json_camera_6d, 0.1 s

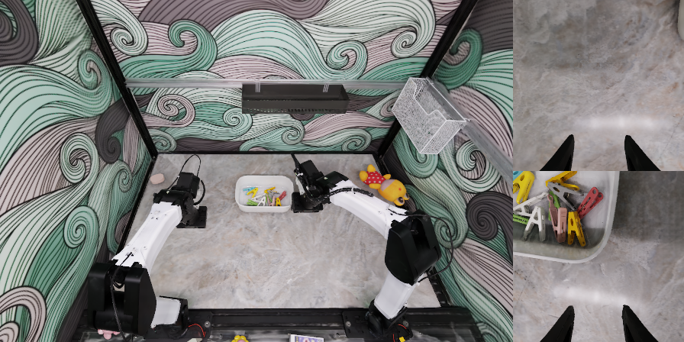R 157 137 882, -19 41 89, 98 1 20, 45. L -210 178 827, -1 41 91, 100 0 1, 47. Camera 872, 1 -65 -76
{"right": {"position": [0.157, 0.137, 0.882], "rotation": [-0.068, -0.914, 0.401, 0.980, 0.014, 0.197], "gripper": 0.045}, "left": {"position": [-0.210, 0.178, 0.827], "rotation": [-0.006, -0.911, 0.411, 1.000, 0.000, 0.014], "gripper": 0.047}}

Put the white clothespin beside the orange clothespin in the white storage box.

{"right": {"position": [0.205, 0.148, 0.845], "rotation": [-0.141, -0.901, 0.411, 0.980, -0.066, 0.190], "gripper": 0.046}, "left": {"position": [-0.210, 0.178, 0.827], "rotation": [-0.006, -0.911, 0.412, 1.000, 0.000, 0.014], "gripper": 0.048}}
